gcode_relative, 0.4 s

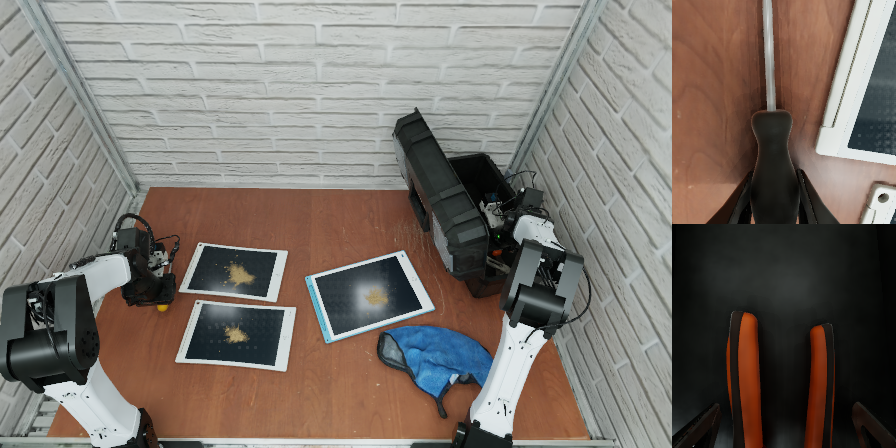R 528 -467 26, 50 10 -86, 20 -98 1, 93. L 350 369 16, 24 2 -97, 9 -100 0, 30. Camera -122 -52 885, 63 0 -77, 0 -100 1

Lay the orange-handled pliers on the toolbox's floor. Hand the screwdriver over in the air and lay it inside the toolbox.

T1 G91 G1 X-3.1 Y-0.8 Z30.3 A0.0 B0.0 C0.0 S93.0
T2 G91 G1 X-0.3 Y-8.1 Z39.4 A1.0 B-1.7 C-1.9 S0.0
